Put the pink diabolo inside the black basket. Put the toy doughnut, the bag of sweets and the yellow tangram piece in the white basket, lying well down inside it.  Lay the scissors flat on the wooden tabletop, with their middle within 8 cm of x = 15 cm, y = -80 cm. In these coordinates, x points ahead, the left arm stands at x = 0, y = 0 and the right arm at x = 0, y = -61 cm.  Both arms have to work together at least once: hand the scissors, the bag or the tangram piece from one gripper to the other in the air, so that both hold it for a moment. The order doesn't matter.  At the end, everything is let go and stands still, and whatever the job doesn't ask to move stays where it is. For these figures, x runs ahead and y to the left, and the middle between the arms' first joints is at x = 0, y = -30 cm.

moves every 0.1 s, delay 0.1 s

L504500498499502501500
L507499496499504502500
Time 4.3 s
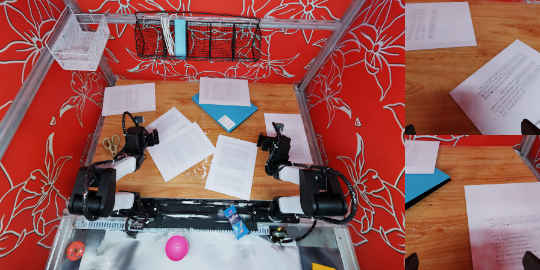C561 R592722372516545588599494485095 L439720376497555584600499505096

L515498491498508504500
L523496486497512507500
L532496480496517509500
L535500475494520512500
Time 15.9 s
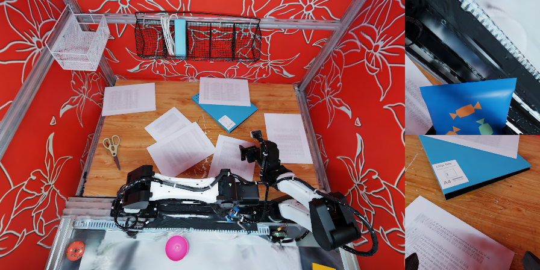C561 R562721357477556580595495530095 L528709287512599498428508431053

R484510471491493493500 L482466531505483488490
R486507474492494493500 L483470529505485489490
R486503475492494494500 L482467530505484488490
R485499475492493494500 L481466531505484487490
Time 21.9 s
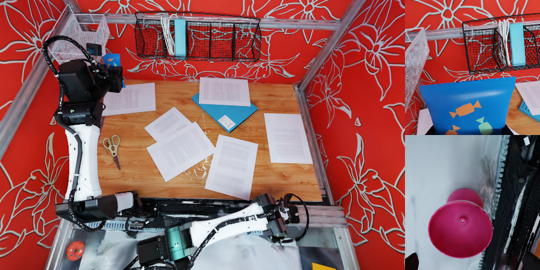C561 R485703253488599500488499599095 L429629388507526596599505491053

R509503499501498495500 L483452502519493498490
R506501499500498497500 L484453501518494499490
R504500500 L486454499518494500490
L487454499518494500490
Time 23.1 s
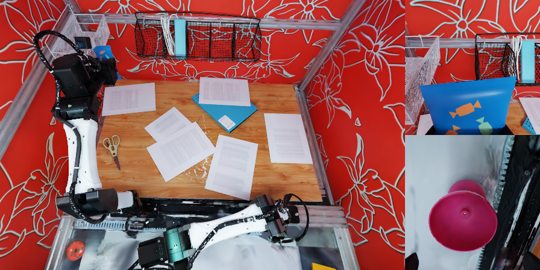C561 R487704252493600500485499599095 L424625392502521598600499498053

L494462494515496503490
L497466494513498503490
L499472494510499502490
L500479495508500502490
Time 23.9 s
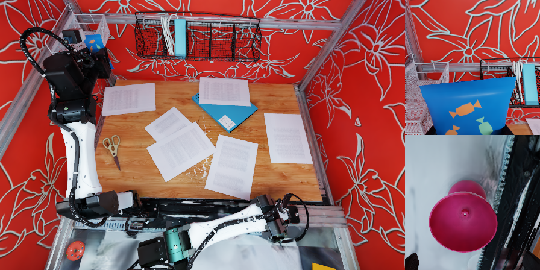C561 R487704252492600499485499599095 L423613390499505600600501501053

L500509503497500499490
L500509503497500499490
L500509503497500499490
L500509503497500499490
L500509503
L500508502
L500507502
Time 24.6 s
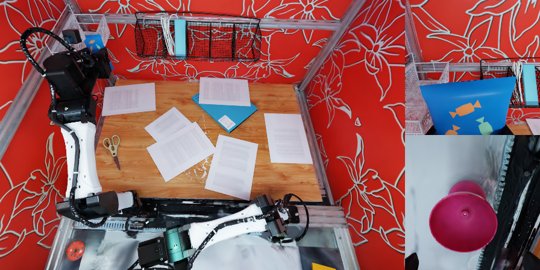C561 R487704252492600499485499599095 L422614390499506600600501501053

L500506502
L500504502
L500503502
L501502501
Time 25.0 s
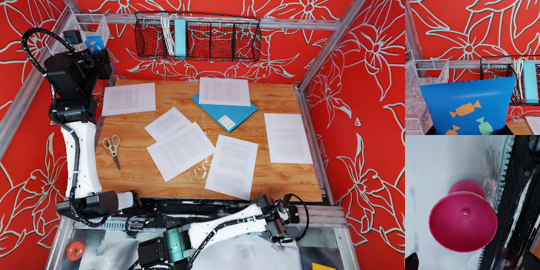C561 R487704252492600500485499599095 L422615390499508600600501501053

hold
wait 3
R499501498500500499500 L497496502
R498503496 L493493504501499501490
R496508494501501497500 L484485510503497501490
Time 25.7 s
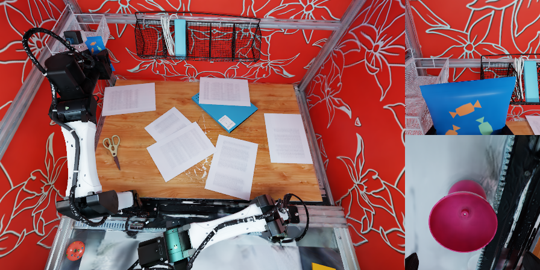C561 R487704252492600500485499599095 L422616391499509600600500501053

R495514492501501496500 L474475514505494501490
R494518491501500495500 L470468515506493502490
R496526493501501495500 L467467515507493502490
R497528494501501496500 L466469516506493502490
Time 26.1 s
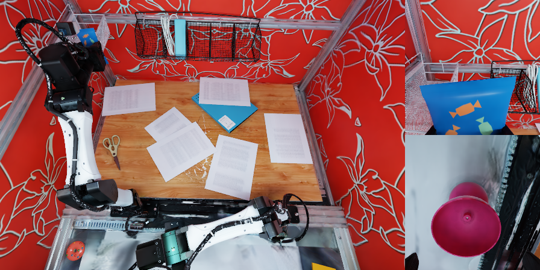C561 R486706251494600500485499599095 L414611398492506600600501508053

R497528495501501497500 L463472517506493501490
R498525496501501497500 L474479512504495501490
R498523496 L473484513503496501490
R498524497 L471486514503496501490
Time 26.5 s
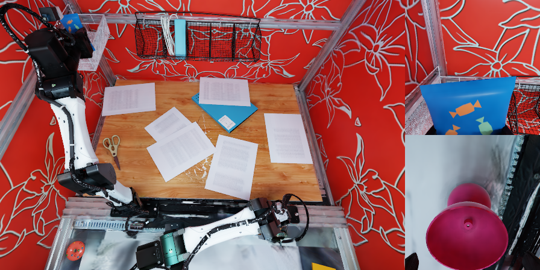C561 R485710250495600500485499599095 L404606404486503599599501514053

R499525497 L465485518504495501490
R499521497 L463492521503495501490
R498515497 L464497522502496500490
R498513497 L466499521501497500490
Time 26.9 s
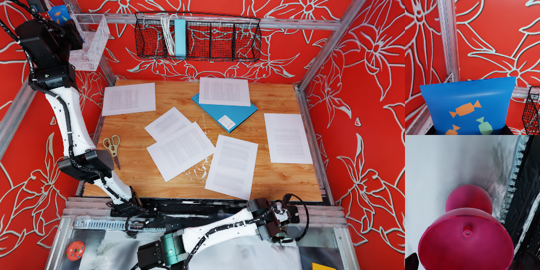C561 R486714250495600500485499599095 L392605413480501598598501520053

R499512497 L469507518498497499490
R500512498 L473516516495498499490
R501511498501501497500 L483515509495499499490
R501509499 L491524504491500498490
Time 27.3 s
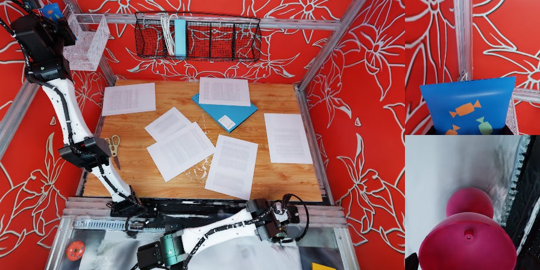C561 R485716250496600500485499599095 L382610420475505597597500525053

R501505499 L496527500488501497490
L499523498489501498490
L498524499488501499490
L498524499489501499490
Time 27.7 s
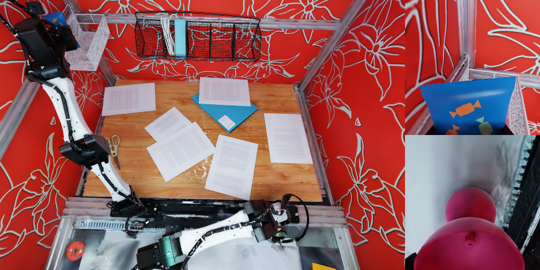C561 R485717250497600501486499599095 L382619420476517596597498525053

L498521499490501500490
L498518498491501500490
L498514498493501501490
L498508498495501501490
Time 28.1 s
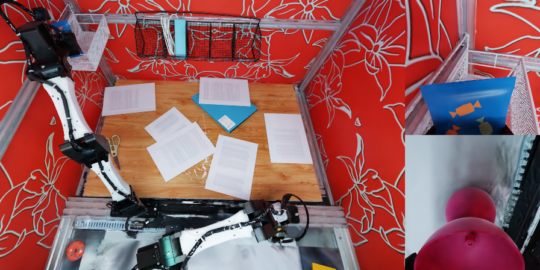C561 R485717250497600501486499599095 L382626420477527593597499525053

L498506498496501501490
L498506499496501501490
L497507499496501502490
L497507499496501502490
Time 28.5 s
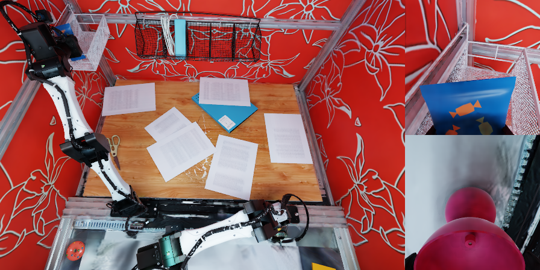C561 R485717249497600501486499599095 L382629420477531592597498524053

L497504498497501502490
L498501498
L497501499
L497501499
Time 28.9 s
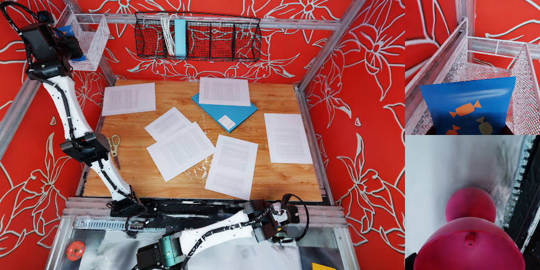C561 R485717250497600501486499599095 L382629420478533592597499524053

L497501499
L497501499
L497501499
L498500499
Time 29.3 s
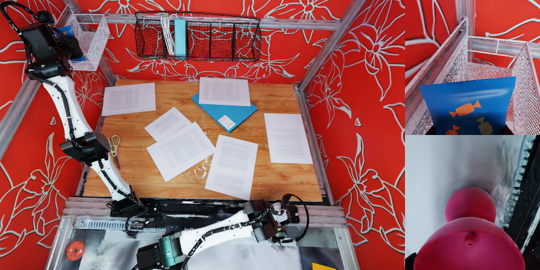C561 R485717250497600501486499599095 L382630420477533592597500524053

hold
hold
R500499501500500500477
R500499500500500500477
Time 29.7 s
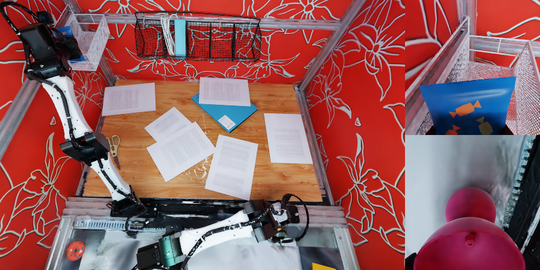C561 R485717250497600501486499599085 L381630419477533591597501524053

R500499500500500500488
R500499500500500500491
R500499500500500500491
R500499500500500500491
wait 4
R499496500 L500500501500500500522
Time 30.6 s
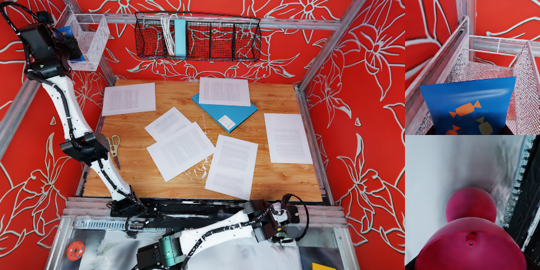C561 R485717249497600501486499599082 L381630419477533592597501524053

R499493500 L500500501500500500522
R500484500 L500500500500500500515
R501476501
R503469505 L501497496
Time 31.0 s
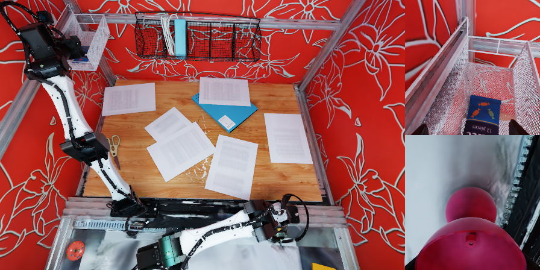C561 R486715250498600501486499599082 L381629420478533592597501523074

R507464509500501502490 L502493493501500500500
R511462521502504504490 L508485483503500501500
R513460530503507506490 L513478474505500501500
R513457538504509509490 L518471465506500501500
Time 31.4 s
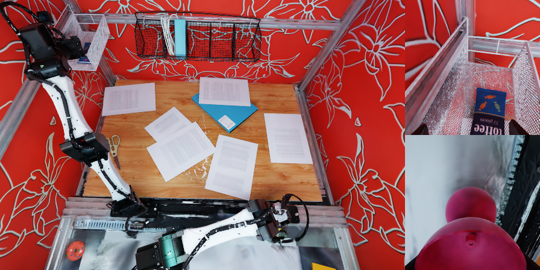C561 R488707251497600501486498599082 L382630418478533592597501523074

R513462545506511509490 L522467461507499502500
R512469548508512509490 L524464462509499503500
R511474548508512509490 L527466462509499503500
R507481537507509508490 L520469471509499502500
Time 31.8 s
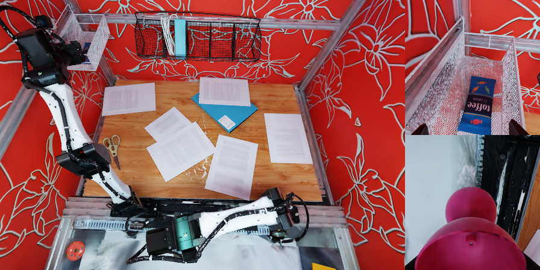C561 R494698264491599507497493600082 L388625406478532592597501523074

R506480537507509510490 L517480476505499501500
R506478539507510511490 L514493478502498499500
R508476545508511513490 L514506477498498498500
R503477538506510512490 L512504481498498498500
